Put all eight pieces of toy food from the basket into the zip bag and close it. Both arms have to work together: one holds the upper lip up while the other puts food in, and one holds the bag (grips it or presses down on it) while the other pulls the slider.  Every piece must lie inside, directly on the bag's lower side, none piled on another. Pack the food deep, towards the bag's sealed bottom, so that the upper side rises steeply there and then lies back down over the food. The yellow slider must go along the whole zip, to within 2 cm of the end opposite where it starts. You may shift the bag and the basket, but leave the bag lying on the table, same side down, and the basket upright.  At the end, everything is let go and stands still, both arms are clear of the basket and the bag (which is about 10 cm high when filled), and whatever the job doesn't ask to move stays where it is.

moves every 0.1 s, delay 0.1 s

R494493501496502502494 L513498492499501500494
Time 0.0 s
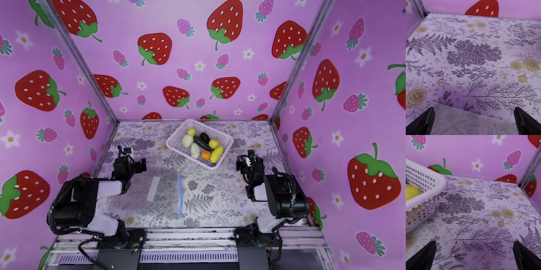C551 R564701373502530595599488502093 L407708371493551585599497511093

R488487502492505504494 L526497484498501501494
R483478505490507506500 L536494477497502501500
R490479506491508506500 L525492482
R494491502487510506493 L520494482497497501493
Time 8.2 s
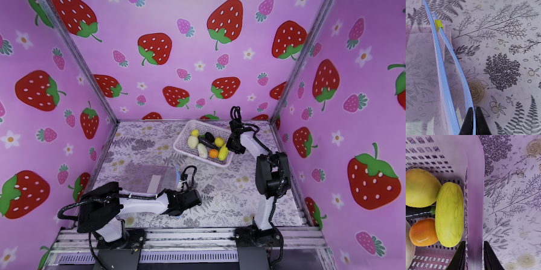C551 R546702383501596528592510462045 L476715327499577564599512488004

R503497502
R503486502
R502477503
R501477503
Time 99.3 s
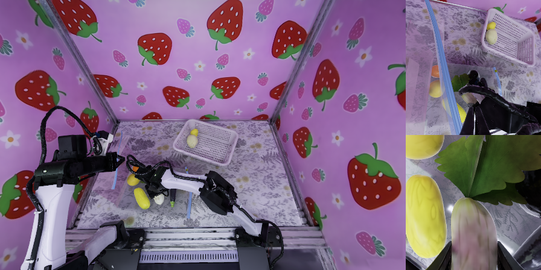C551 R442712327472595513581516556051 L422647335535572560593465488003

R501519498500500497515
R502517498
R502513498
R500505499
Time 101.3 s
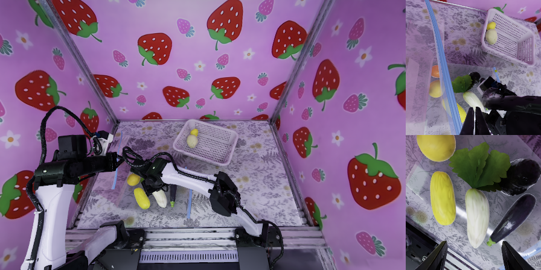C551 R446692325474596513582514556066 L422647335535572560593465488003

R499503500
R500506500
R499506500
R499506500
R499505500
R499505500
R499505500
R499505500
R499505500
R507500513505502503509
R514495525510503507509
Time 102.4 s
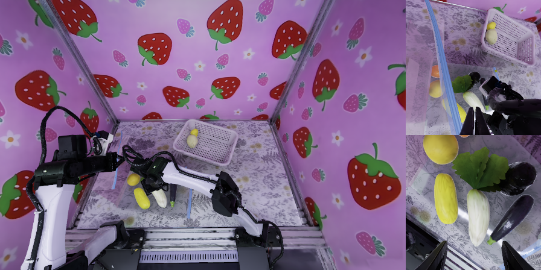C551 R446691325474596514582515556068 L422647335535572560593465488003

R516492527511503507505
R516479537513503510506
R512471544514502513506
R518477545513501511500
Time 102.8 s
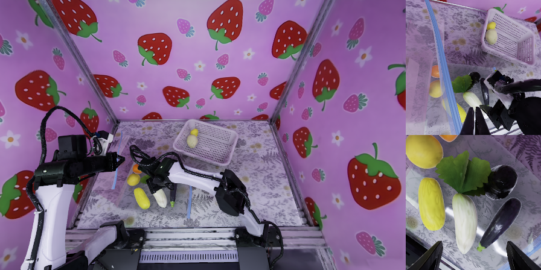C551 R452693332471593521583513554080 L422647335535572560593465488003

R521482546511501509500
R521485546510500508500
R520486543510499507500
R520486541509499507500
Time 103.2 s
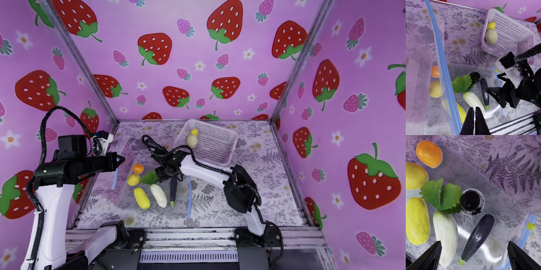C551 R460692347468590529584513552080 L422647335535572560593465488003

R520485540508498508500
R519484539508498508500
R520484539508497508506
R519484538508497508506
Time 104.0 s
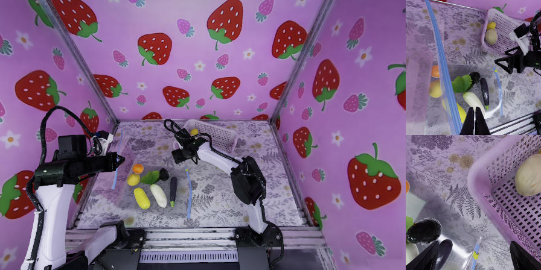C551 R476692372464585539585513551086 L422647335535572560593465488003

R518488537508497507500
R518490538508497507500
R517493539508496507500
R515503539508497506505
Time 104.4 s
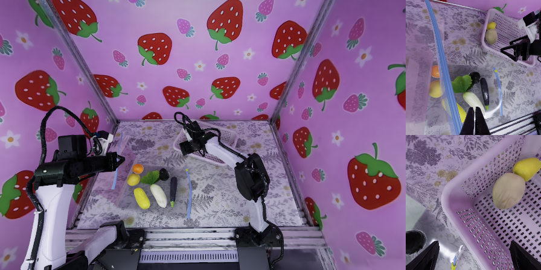C551 R484689384461581544585513550086 L422647335535572560593465488003

R513513537507497506505
R510516534507497506500
R505511524506496505500
R503513518506496505500
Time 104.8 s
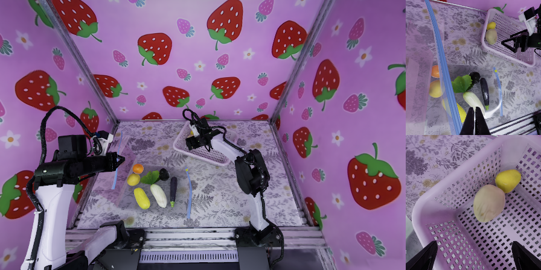C551 R490694394460578548585514550090 L422647335535572560593465488003

R501514513505496505500
R501517512505497504500
R502517512504498504500
R502514511504498504500
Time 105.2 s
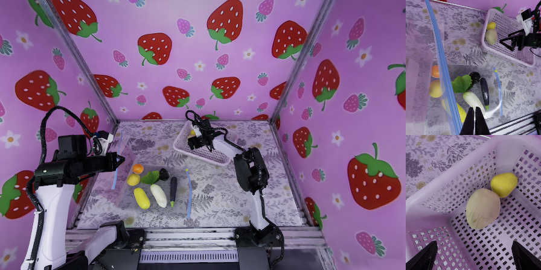C551 R491699397458576550585514552090 L422647335535572560593465488003

R502510509503498504500
R501508508503498503500
R501508507503498503500
R502510506503498503500
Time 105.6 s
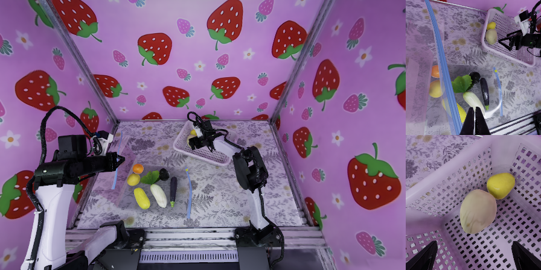C551 R491701399457574551585514552090 L422647335535572560593465488003

R502511506502498503500
R502509505502498503500
R501506504502498503500
R500503502502498502500
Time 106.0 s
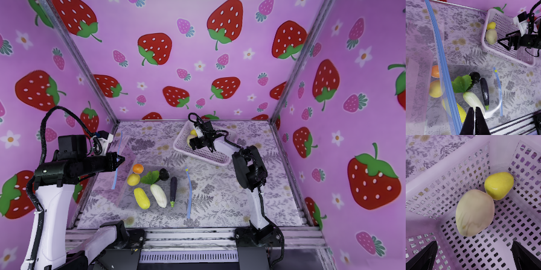C551 R492703401456574552584514552090 L422647335535572560593465488003

R499502501502498502500
R500503501501498502500
R500503501501498502500
R500502501
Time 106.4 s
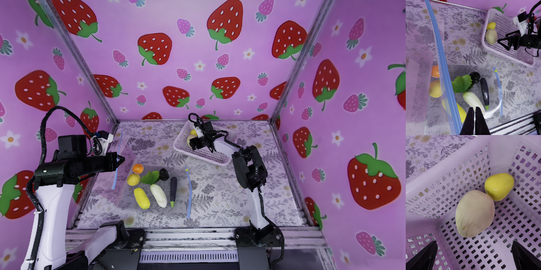C551 R492703401455573552584514553090 L422647335535572560593465488003

hold
hold
hold
hold
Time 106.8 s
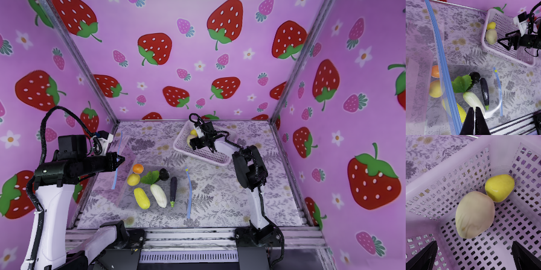C551 R492703401454572552583515554090 L422647335535572560593465488003

hold
hold
hold
hold
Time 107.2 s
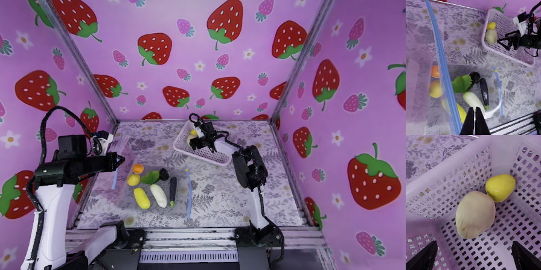C551 R492703401454572552583515554090 L422647335535572560593465488003

hold
R497508506500496500500
R493515513500492500500
R488519518500493500500
R484514521502495501500
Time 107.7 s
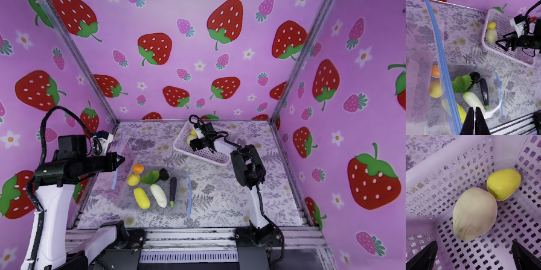C551 R491711403453574548581515557090 L422647335535572560593465488003

R480507520503496502500
R478504520504497502500
R477506521504498502500
R476508520503499502500
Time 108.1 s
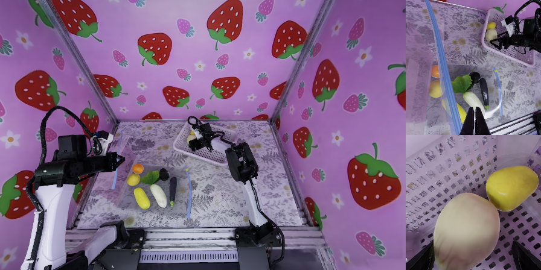C551 R488718409452574547580515558090 L422647335535572560593465488003

R480502514503499502500
R486495509503499502500
R492494502
R494493502
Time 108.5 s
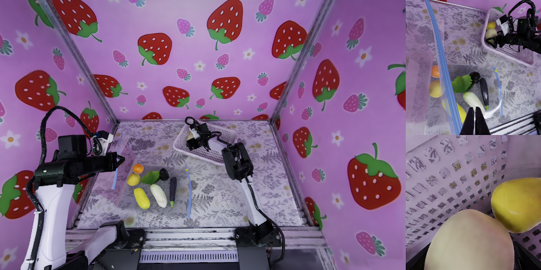C551 R484720412451573548579515559090 L422647335535572560593465488003

R494493502501500501460
R494493502501500501460
R494493502501500501460
R495494502501501501460
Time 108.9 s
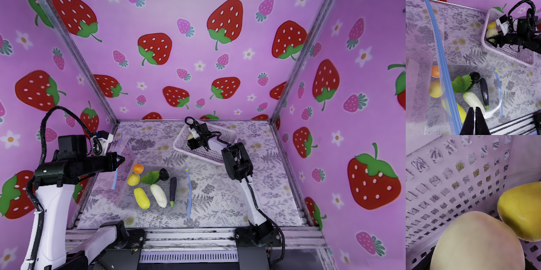C551 R484719412450572548579515560071 L422647335535572560593465488003

R497496501500501500460
R500498500500501500460
R507483495
R513469490
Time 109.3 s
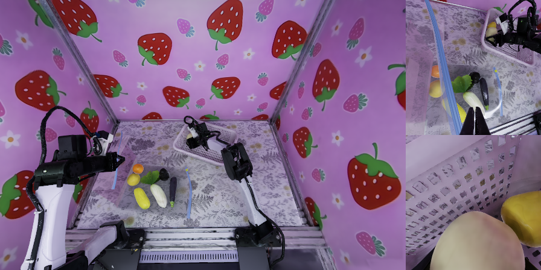C551 R482718412450572548579515560071 L422647335535572560593465488003

R517450486
R518430485
R516413487
R518411487
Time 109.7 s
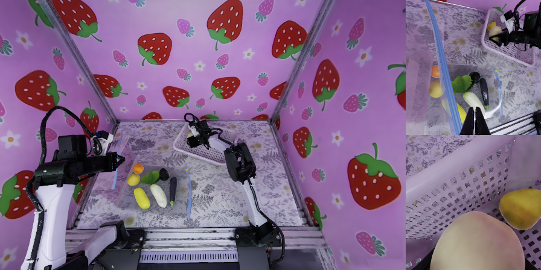C551 R485705408450572547579515560071 L422647335535572560593465488003

R515437490
R512461493
R509483493
R507492493
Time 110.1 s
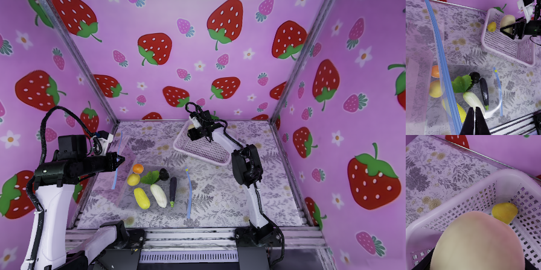C551 R487692407450572548579515559071 L422647335535572560593465488003

R506489496
R505487498
R505487498
R503486499
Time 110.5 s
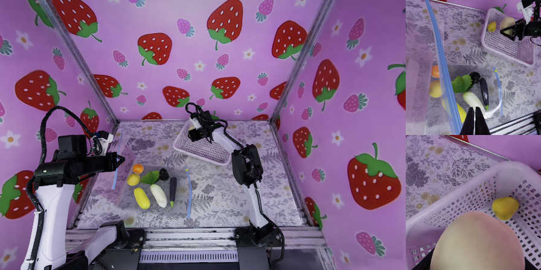C551 R488692406451573547580515559071 L422647335535572560593465488003

R501488499
R500494499
R499502499
R500506499
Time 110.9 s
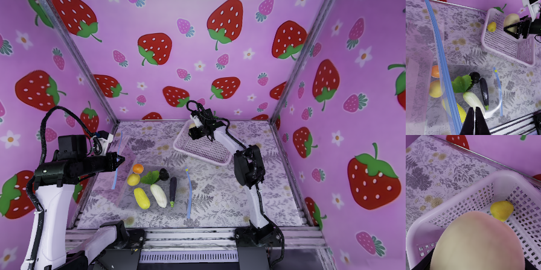C551 R488688406450571549579515560071 L422647335535572560593465488003

R500506499
R500506499
R500505500
R500504500
R500504500
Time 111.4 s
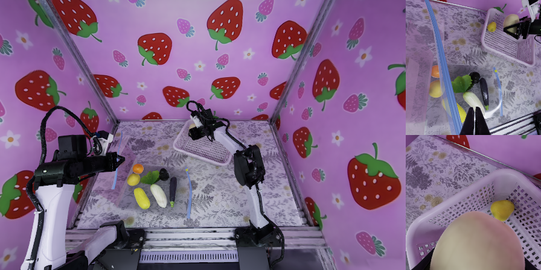C551 R488688406450572548579515560071 L422647335535572560593465488003

R499504500
R500503501
R499502501
hold
R488500491503494499490
R477498480505488498490
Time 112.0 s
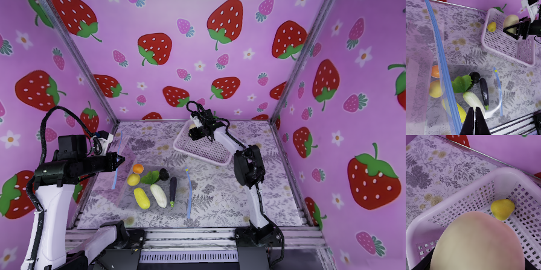C551 R488689406450572548579515560071 L422647335535572560593465488003

R478497479506487498490
R469488474508483499490
R466477473512481500490
R473474479512484501490
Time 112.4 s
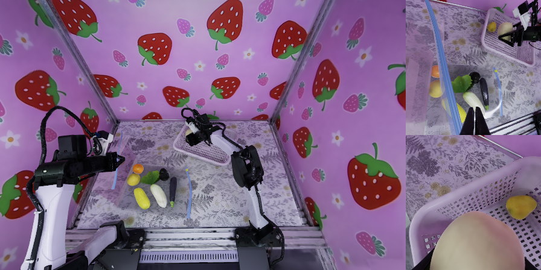C551 R481693398446573542570510571071 L422647335535572560593465488003

R471476476512484500490
R469480474511483500490
R471484475510485499490
R468486471509485500490
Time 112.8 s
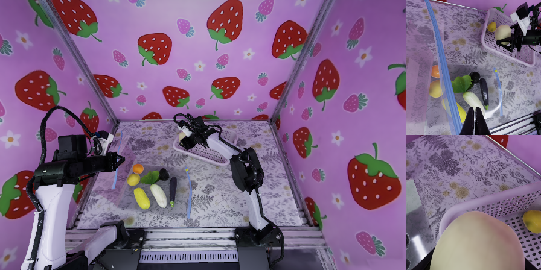C551 R473690390441571538557503582071 L422647335535572560593465488003

R468487470509486500490
R466487468509486500490
R475486478508490501490
R475487478508492501490
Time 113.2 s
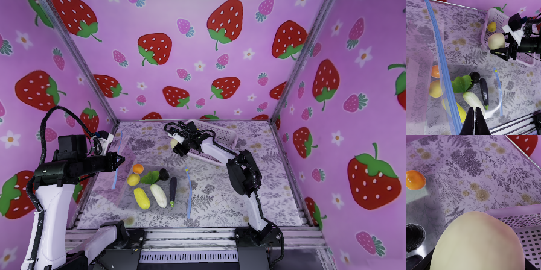C551 R464691381437570534546499589070 L422647335535572560593465488003

R476490477507493501490
R472492473507493501490
R478490480507495501490
R477491480507496501490
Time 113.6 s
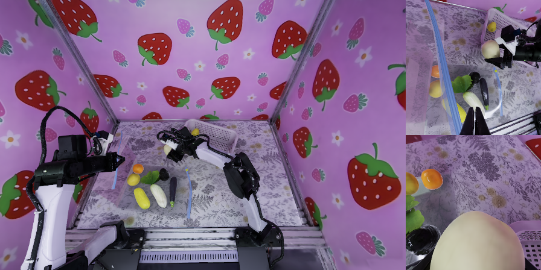C551 R456692373435570530538496593070 L422647335535572560593465488003

R477492480507498501490
R473495477506498501490
R480493483505499502490
R478495481505500502490
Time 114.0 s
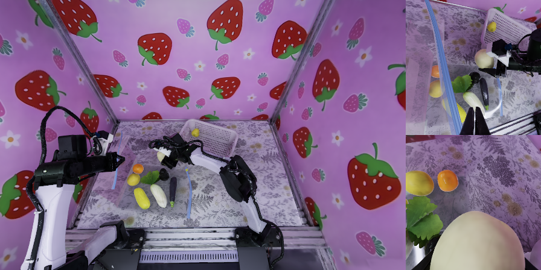C551 R447694363433569527530492595070 L422647335535572560593465488003

R478499481504501502490
R474502477504501501490
R479500484503502501490
R477504482503501501490
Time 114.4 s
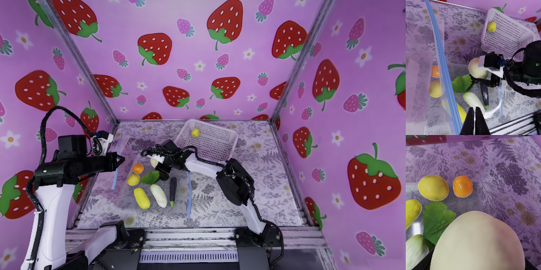C551 R440694355431567527527489596070 L422647335535572560593465488003

R477509482
R472513479502502500490
R478515484
R476516482501501499490
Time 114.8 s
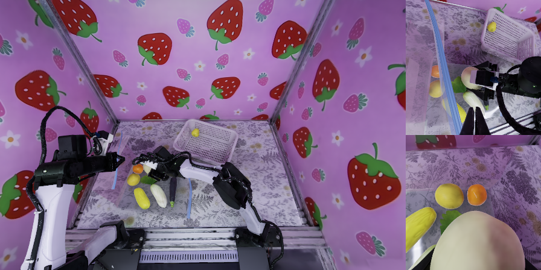C551 R433696347431567526524487596070 L422647335535572560593465488003

R474512483
R468510480502502501490
R474505487502502502490
R472505484503501502490
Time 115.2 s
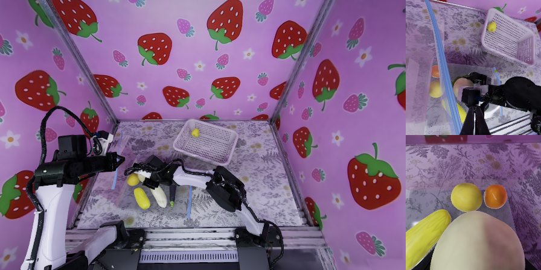C551 R426701338431568524521487597070 L422647335535572560593465488003

R471505484503502502490
R466507481503502502490
R473506486502502502490
R473507482
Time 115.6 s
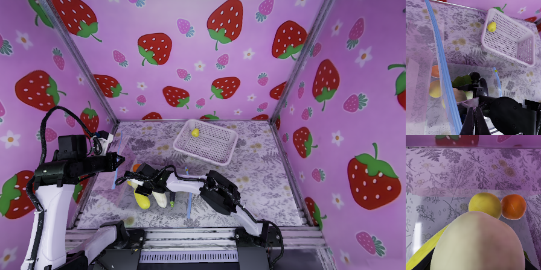C551 R419703331430568523517485597070 L422647335535572560593465488003

R472507482502502502490
R466507479503502502490
R474507484502502501490
R473513488
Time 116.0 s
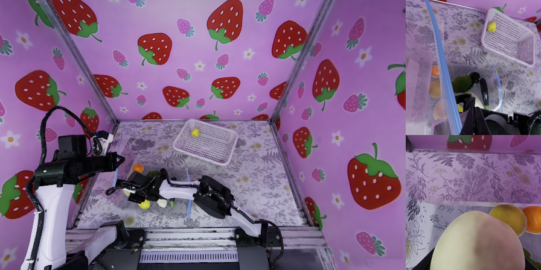C551 R410705323429567522515484598070 L422647335535572560593465488003

R472520493501503500490
R470524496501503500490
R480531499501504498490
R489533499500503498490
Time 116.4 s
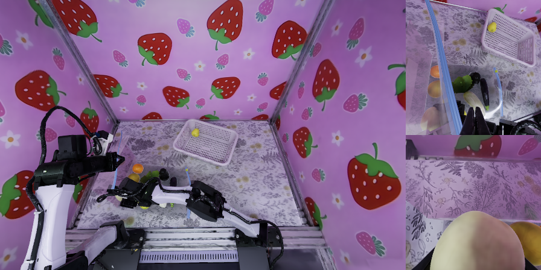C551 R403709321427565522515483597070 L422646335534572560593466488003

R494529499500503498490
R495520502500503500490
R493510503501503501490
R493506503501503502490
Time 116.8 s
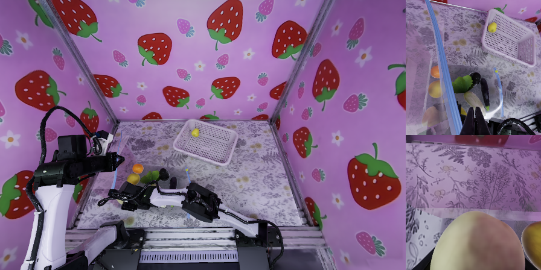C551 R402717320430568522514483598070 L422646335534572561593466488003

R494505503501503502490
R495505502501503501490
R495504502501503501517
R495505502501503501517
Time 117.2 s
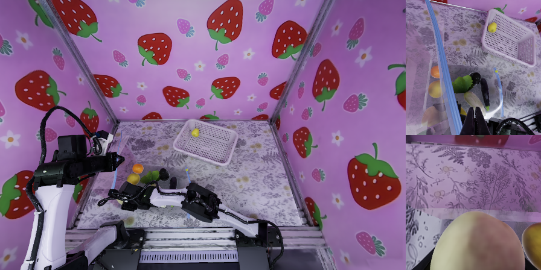C551 R402717320429567522514483598071 L422646335534572561593466488003

R495505502501503501515
R496504502500503501500
R498502501
R499502501
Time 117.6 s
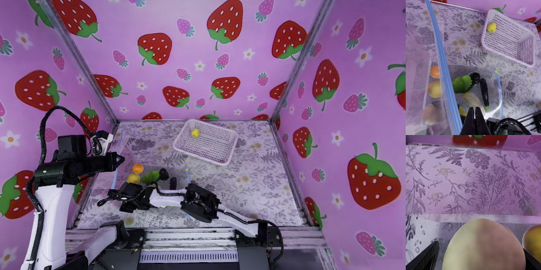C551 R401717321429566524516482597086 L422646335535572561593466487003

R509480498
R518458495
R534443491
R547428488
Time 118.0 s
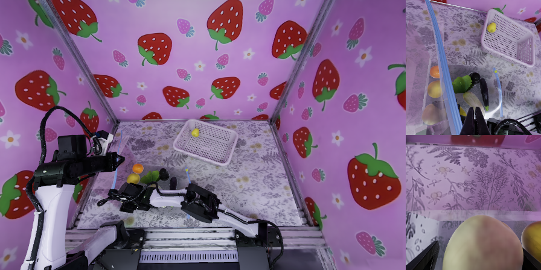C551 R404715320431568524517483597086 L422646335535572560593465487003

R535436491
R537439492501500503500
R545449490
R542470491
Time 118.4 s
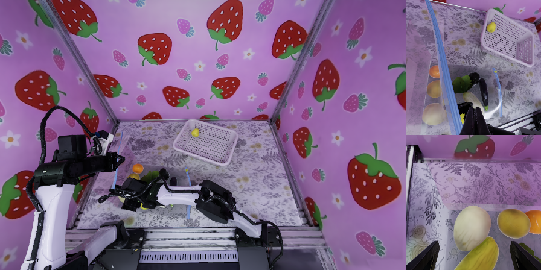C551 R415698317429566525518483597086 L422646335535572560593465487003

R526474495
R511481498
R510492498
R510493498
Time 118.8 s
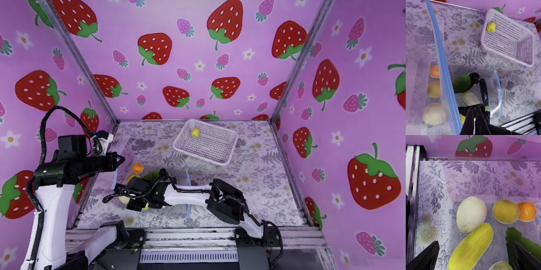C551 R419693316429566525518483597086 L422646335535572560593465487003

R509492498
R506489500
R502491500
R501497500
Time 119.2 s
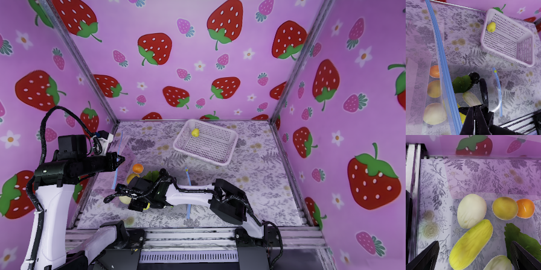C551 R421690316429566525518483597086 L422646335535572560593465487003

R501503500
R501505500
R500504500
R499503500
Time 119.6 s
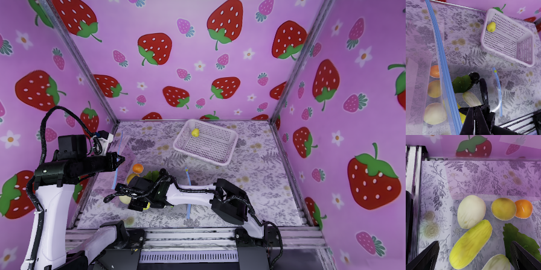C551 R422691316429566525518483597086 L422646335535572560593465487003

R499502500
R499502500
R499502500
R499502500
R499502500
hold
R499502501
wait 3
R508502512499505502500
R517503525498510504500
R523503532497513506500
R526494539496516509493
R522478541497518514493
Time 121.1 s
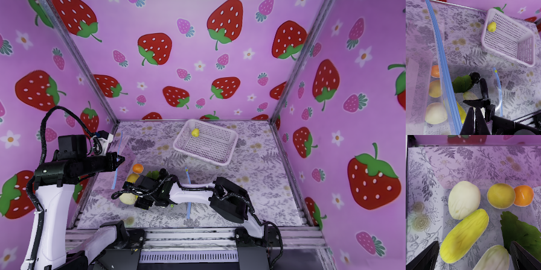C551 R428698321434570527524485596085 L422647335535572560593465488003

R517471537498517515500
R518470537499518515500
R520472538498519514500
R521475535498518513500
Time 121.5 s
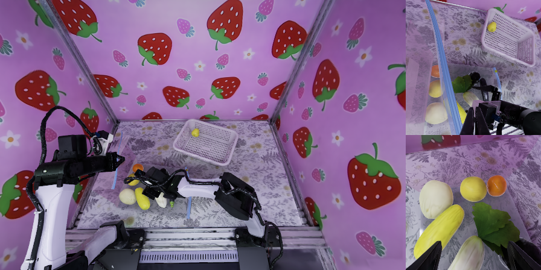C551 R435696333434566536540490591080 L422647335535572560593466488003

R522472537498519513494
R523470537498519514494
R521469534498518513500
R523468535498518513500
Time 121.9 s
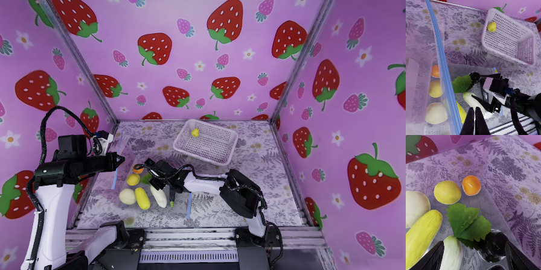C551 R443693345437562546557497582074 L422647335535572560593466488003

R524468536498519513500
R523470533498518512500
R525473535498519512500
R526475535498519512500
